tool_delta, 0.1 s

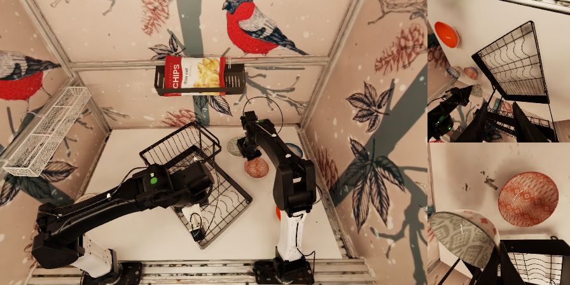R 126 742 542, -9 97 23, 42 25 -87, 4. L -59 621 280, 28 91 32, -93 34 -16, 39. Camera 882, -2 77 64, 100 2 0

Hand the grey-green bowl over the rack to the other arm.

R503529423516498477496 L500500500500500500501
